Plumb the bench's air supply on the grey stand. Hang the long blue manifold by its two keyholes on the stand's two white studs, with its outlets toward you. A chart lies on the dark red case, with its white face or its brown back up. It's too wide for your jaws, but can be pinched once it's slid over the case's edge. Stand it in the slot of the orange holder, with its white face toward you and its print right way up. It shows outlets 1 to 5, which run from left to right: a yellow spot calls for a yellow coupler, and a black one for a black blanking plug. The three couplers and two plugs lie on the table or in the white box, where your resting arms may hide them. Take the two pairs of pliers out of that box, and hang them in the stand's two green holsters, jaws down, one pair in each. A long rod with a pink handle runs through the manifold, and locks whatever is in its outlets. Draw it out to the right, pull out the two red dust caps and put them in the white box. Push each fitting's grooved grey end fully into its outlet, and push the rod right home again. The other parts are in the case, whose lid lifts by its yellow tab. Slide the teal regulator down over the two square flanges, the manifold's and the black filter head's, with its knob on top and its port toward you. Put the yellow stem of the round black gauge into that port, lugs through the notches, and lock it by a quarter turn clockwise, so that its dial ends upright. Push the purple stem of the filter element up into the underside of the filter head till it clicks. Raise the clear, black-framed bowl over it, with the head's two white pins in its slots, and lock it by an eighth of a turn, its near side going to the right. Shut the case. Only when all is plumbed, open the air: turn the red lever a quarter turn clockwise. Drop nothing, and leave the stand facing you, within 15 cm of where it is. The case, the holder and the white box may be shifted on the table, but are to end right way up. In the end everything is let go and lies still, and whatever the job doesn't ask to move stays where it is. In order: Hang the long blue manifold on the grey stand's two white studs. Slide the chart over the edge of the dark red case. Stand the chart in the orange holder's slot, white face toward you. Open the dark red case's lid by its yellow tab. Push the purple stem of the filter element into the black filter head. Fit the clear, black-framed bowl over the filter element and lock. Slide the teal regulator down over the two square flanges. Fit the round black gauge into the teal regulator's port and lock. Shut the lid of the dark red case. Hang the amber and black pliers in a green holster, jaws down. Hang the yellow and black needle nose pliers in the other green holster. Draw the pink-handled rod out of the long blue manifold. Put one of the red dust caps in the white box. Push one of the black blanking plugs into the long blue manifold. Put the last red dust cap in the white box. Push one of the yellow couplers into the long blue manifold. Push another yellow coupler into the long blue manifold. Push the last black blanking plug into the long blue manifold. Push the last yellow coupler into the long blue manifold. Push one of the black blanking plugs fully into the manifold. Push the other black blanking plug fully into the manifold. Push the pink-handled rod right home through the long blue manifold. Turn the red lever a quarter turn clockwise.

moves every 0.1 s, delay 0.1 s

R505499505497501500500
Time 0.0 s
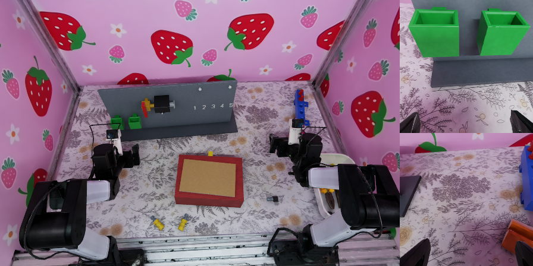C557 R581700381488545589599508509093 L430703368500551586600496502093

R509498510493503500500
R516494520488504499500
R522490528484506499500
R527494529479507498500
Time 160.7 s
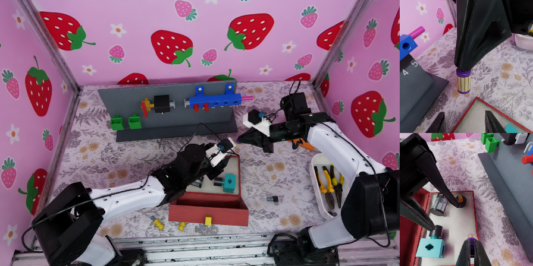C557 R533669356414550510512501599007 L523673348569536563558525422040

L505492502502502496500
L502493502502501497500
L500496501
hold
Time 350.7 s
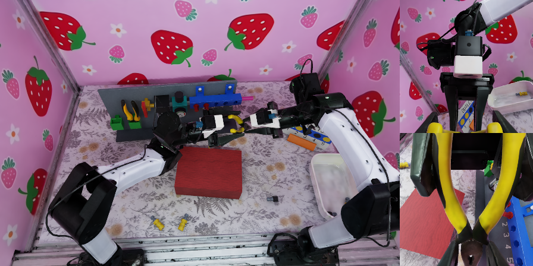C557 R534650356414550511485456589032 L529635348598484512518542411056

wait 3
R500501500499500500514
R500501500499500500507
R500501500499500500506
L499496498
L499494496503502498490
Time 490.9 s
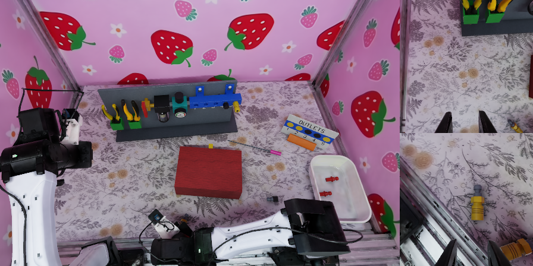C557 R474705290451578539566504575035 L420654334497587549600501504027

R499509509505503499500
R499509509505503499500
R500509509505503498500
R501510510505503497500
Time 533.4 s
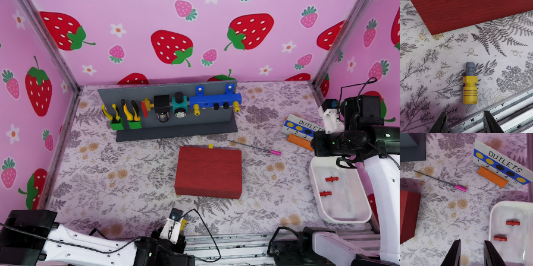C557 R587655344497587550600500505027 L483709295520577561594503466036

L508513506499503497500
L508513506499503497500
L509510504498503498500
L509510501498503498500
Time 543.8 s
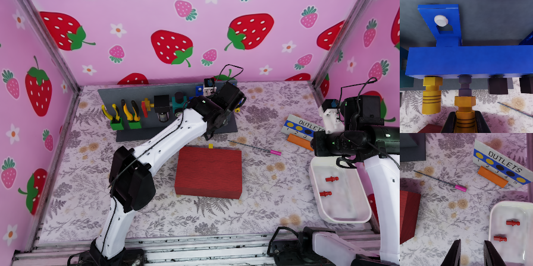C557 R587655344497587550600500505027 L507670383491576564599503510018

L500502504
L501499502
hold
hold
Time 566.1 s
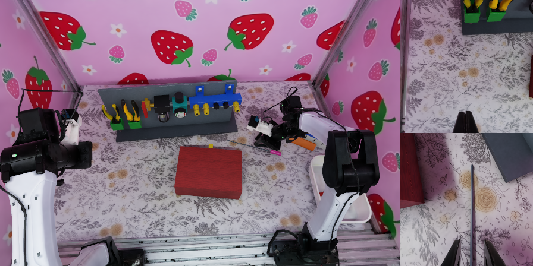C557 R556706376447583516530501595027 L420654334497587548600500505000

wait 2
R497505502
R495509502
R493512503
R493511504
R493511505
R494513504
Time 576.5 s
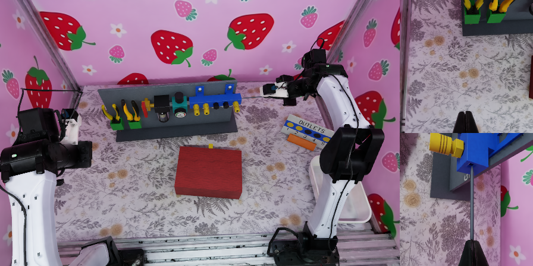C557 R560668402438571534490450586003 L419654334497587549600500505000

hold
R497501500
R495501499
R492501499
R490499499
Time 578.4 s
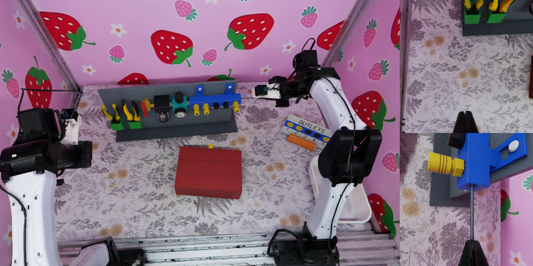C557 R553669401438571535490449586003 L419654334497587549600500505000

R491500500
R492499500
R491499500
R492499500
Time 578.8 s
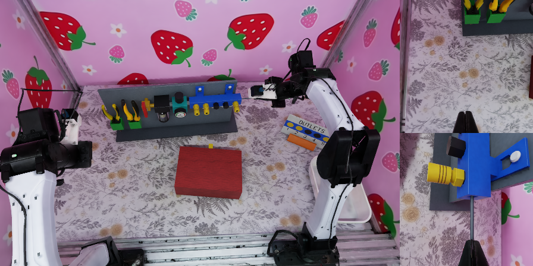C557 R550669401439571535491449586003 L419654334497587549600500505000

R493499501
R494500501
R496500501
R498500501
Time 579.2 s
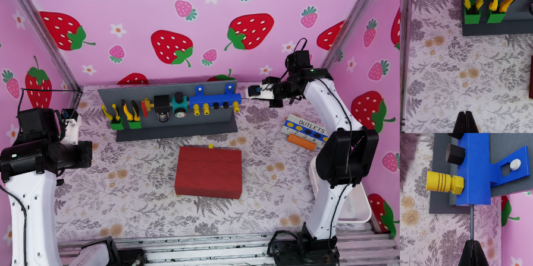C557 R548669400439571535491450586003 L419654334497587549600500505000

hold
hold
hold
R499499500501500501539
R499499500501499501539
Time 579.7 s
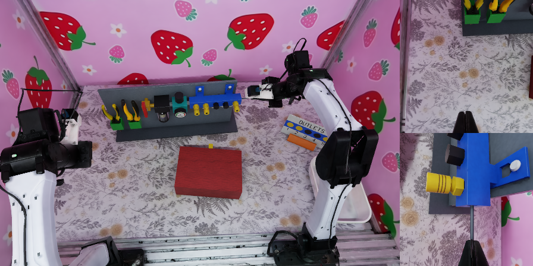C557 R548669401439571535491449586009 L419654334497587549600500505000

R499499500500499501526
hold
hold
hold
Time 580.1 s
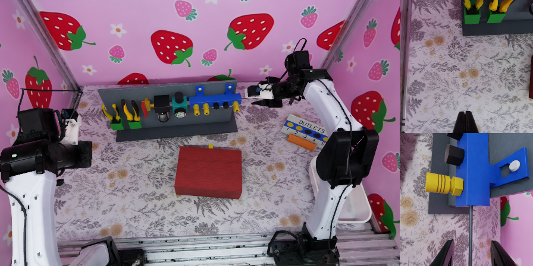C557 R548668401439570536491449585041 L419654334497587549600500505000

hold
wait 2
R500503499
R500504499
R501504500
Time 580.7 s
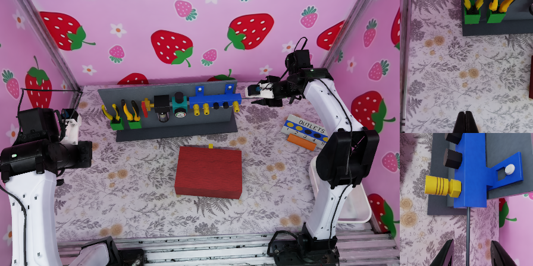C557 R548667401438570536491448585041 L419654334497587549600500505000

R501504500
R501504501
R501504501
R501504501
R500503501
R500503501
R500503501
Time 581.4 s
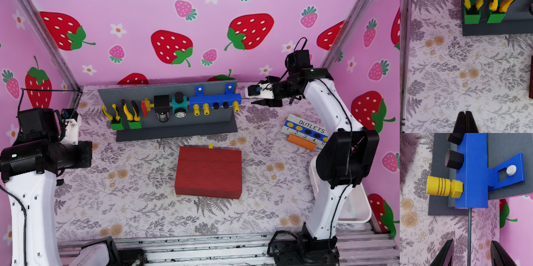C557 R548668400438570535491449585041 L419654334497587549600500505000

R500502501
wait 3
R505497500501501499500
R509495499501502498500
R518490496501504495500
R527485493501505492500
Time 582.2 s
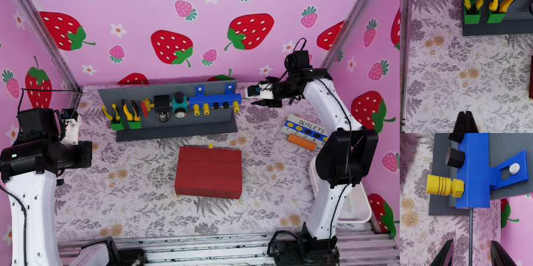C557 R548668400438570535491449586041 L419654334497587549600500505000

R541481493502510485500
R550478493503513479500
R557478493504517471500
R562479494504520466500
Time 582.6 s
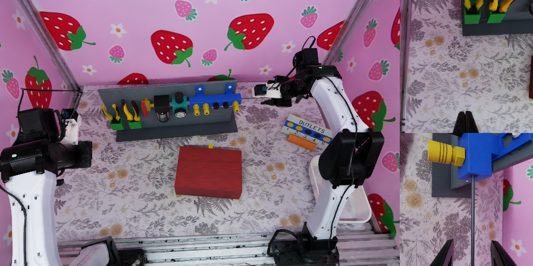C557 R560667400453579540492451587041 L419654334497587549600500505000

R559486496504519467500
R556492499503519470500
R540497500502514478500
R527497501502509486500
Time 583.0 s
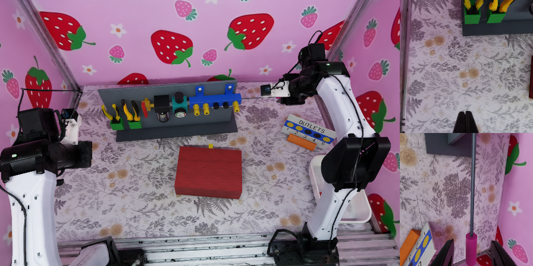C557 R573666401482587546491452587041 L419654334497587549600500505000

R516495500502506492500
R511494499502504495500
R508494499502504496500
R507494499502503497500
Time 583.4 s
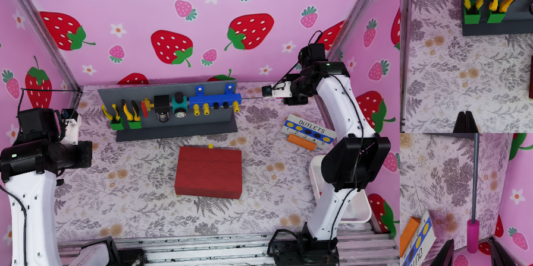C557 R576666401487587547491452587041 L419654334497587549600500505000

R507494499502503497500
R506494499502503498500
R505494499502503498500
R504494499502502499500
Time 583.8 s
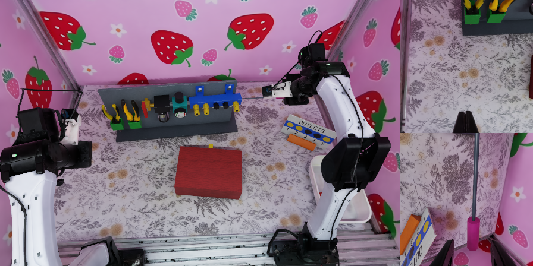C557 R577667401490588547492452587041 L419654334497587549600500505000

R502494498
R501494499
R501496500
hold
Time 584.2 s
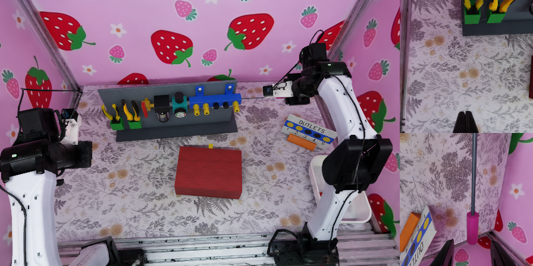C557 R577665401491587549492451587041 L419654334497587549600500505000

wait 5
R499506503
R498510505
R498513506500500499500
R498512505
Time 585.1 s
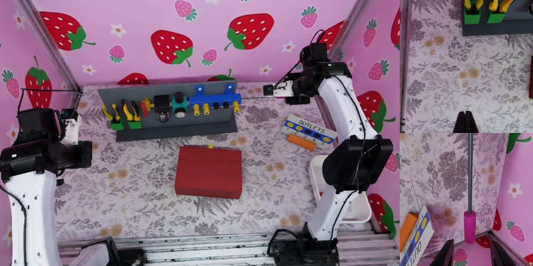C557 R578665402491586550492450586041 L419654334497587549600500505000

R498511506
R498511507
R498514507
R498517507
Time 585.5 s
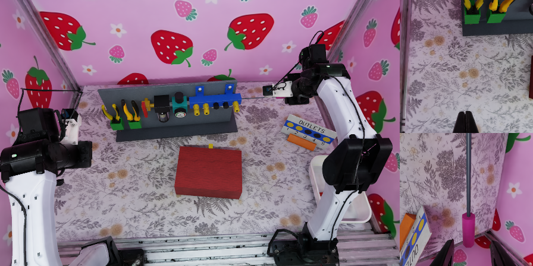C557 R578666403491586551493448585041 L419654334497587549600500505000

R498518507
R498517506
R499517505497500499500
R499517503496500499500
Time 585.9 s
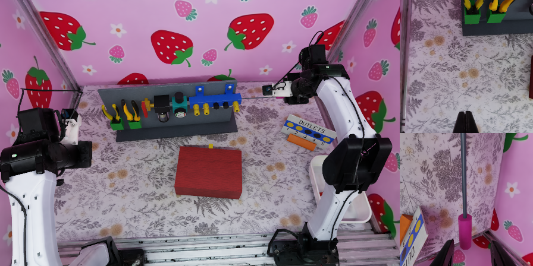C557 R578666404492585552493447585041 L419654334497587549600500505000

R498517503496500499500
R498517503496500499500
R498517502496500499500
R498514502497499499500
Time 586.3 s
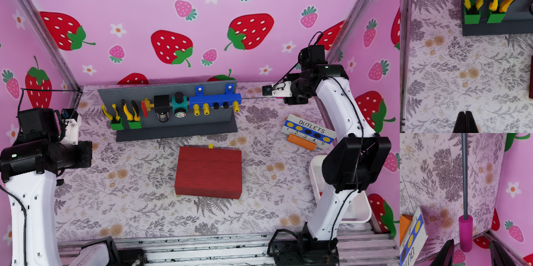C557 R578669404492586551493449586041 L419654334497587549600500505000

R498507501
R498502500
R498500500
hold
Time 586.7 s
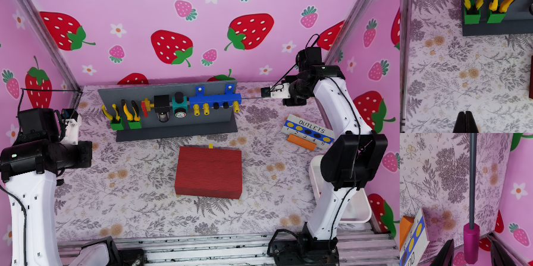C557 R578671405492587549492450586041 L419654334497587549600500505000

hold
hold
R500500500500500500495
R500500500500500500495
R500500500500500500490
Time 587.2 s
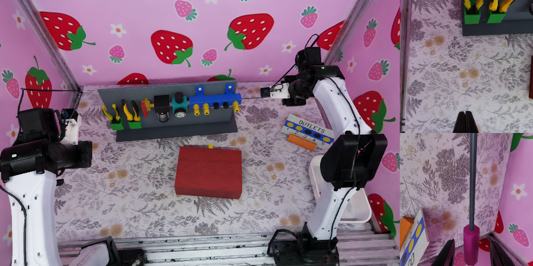C557 R578671405492587549492450586037 L419654334497587549600500505000

R500500500500500500490
R500500500500500500490
R500500500500500500490
R500500500500500500490
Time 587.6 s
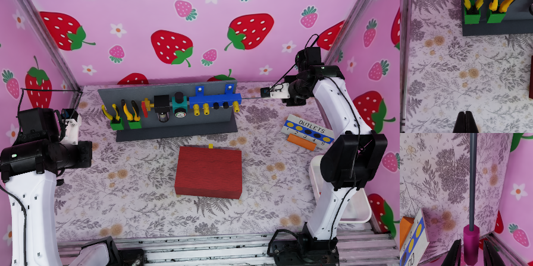C557 R578671405492587549492450586022 L419654334497587549600500505000

R500500500500500500490
R500500500500500500491
R500500500500500500493
R500500500500500500493
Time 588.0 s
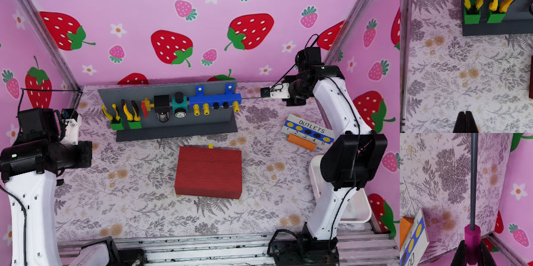C557 R578671405492587549492450586013 L419654334497587549600500505000

R500500500500500500495
R500500500500500500495
R500500500500500500505
hold
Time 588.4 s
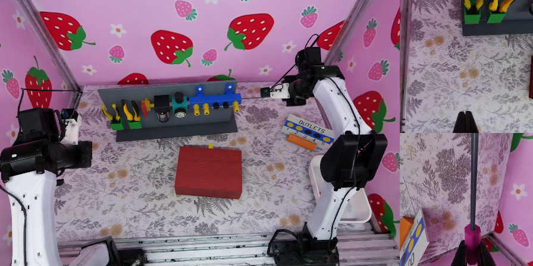C557 R578671405492587549492450586013 L419654334497587549600500505000

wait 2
R500499500
R499498500
R499495500501500499500
R498493500502500497500
R495492500502500497500
R492492500502500497500
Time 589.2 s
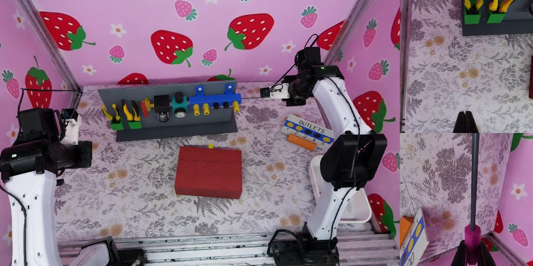C557 R577671405493586550491450586013 L419654334497587549600500505000

R490493498
R490494498
R491494497
R490495497
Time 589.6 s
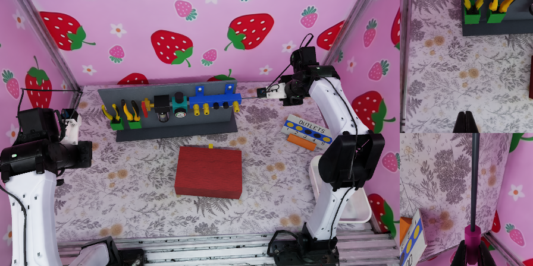C557 R575670405496586551490449586013 L419654334497587549600500505000

R488495496
R487496496
R486496496
R485496496501499503500
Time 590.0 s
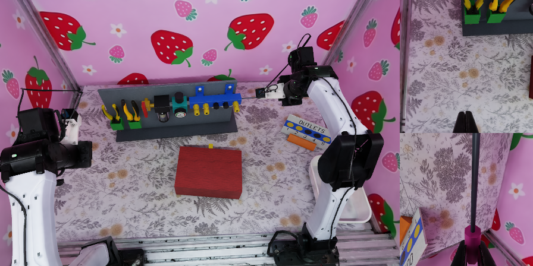C557 R575670405498586551490449586013 L419654334497587549600500505000

R485496496501499503500
R485496496501499504500
R485495496500498504500
R486495496500498504500
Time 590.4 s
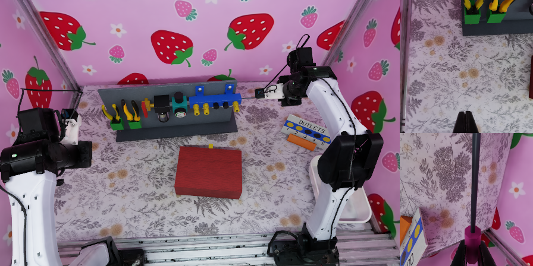C557 R575671405499586551490449586013 L419654334497587549600500505000

R486494496500498504500
R486495496500498504500
R487495496500498504500
R488495497500498504500
R490495497500498504500
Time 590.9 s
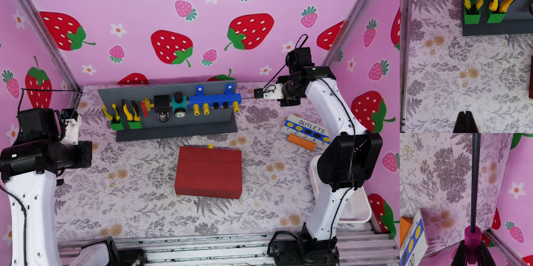C557 R574671405499586551491449586013 L419654334497587549600500505000

R491495497501498504500
R492495498501498503500
R496496498501498503500
R504497500
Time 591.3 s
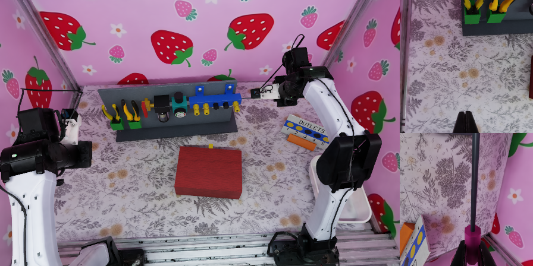C557 R569670404494586551490449585014 L419654334497587549600500505000

R510499501
R512499502501502497500
R512499502501502497500
R512499502501502497500
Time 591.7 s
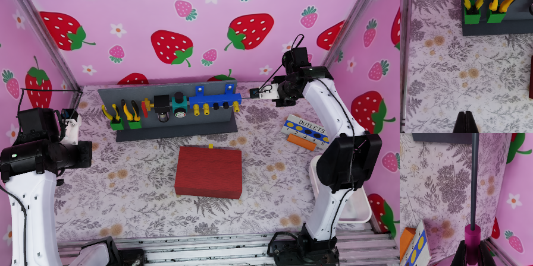C557 R568670404492586551491449585013 L419654334497587549600500505000

R510499502501502497500
R508499501501501497500
R508499501501501497500
R508499501500501497500
R505500501500501497500
R503500501
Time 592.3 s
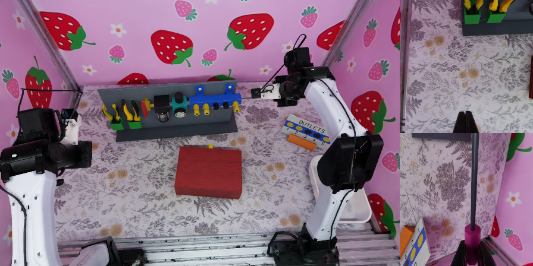C557 R570670404493586551490448585013 L419654334497587549600500505000

R502500501
R502500501
R502500501
R502500501
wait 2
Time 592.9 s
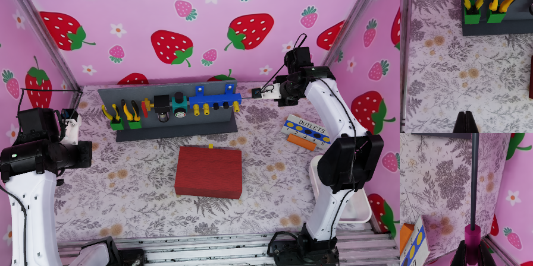C557 R570669404494586551490448585013 L419654334497587549600500505000

R501502501
R500502501
R500503501
R498503501
R496503501
R492503500
R487503500
R483503499
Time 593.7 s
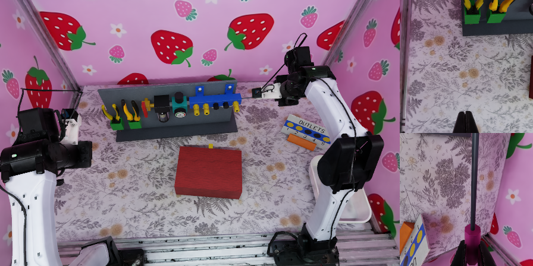C557 R570669404495586551490448585013 L419654334497587549600500505000

R479503499
R479503499
R480503499
R479504499
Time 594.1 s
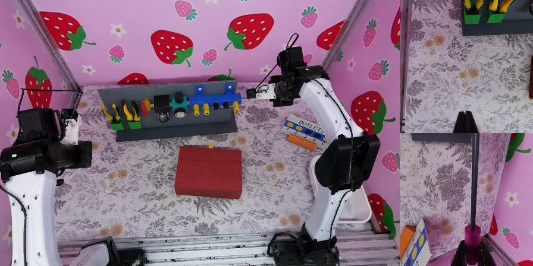C557 R566669403497586552490448585014 L419654334497587549600500505000

R475504500
R472504500
R473504500500499503500
R474505500499499503500
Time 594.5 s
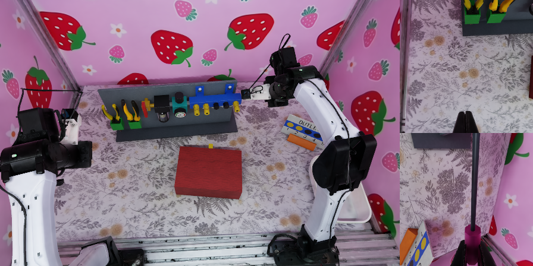C557 R561668402498585552490448585013 L419654334497587549600500505000

R474506500499499504500
R473506500499499504500
R474506500499499504500
R473505500499499503500
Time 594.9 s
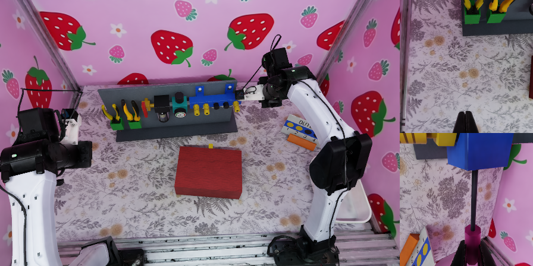C557 R557668402498585552490448585013 L419654334497587549600500505000

R473505500499499503500
R474505500498499503500
R477505500498500503500
R480505500499500503500
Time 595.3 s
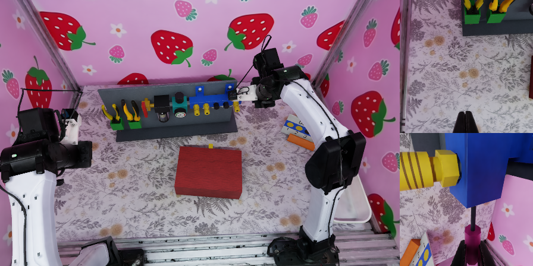C557 R550668401498585552489448585013 L419654334497587549600500505000

R482505500499500503500
R483505500499500503500
R482505500499499503500
R483505501499499503500
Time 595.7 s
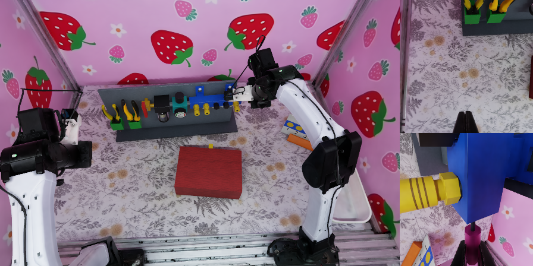C557 R548668401498585552489448585013 L419654334497587549600500505000

R484505501499499503500
R485505501499499503500
R487505501499499503500
R488505501499499503500
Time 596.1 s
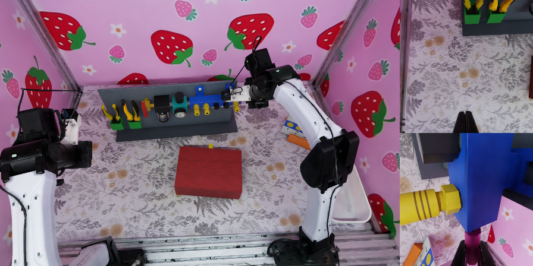C557 R546668401498585552489448585013 L419654334497587549600500505000

R489505501499499503500
R489505501499499503500
R489505502500499503500
R491505501500499503500
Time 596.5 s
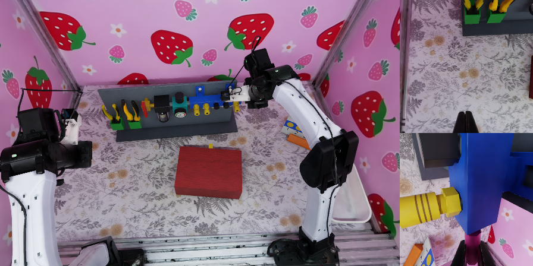C557 R545669401498586552490448585013 L419654334497587549600500505000

R493504502
R495504502
R496503502
R496503502
R496503502
R496503502
R496503501
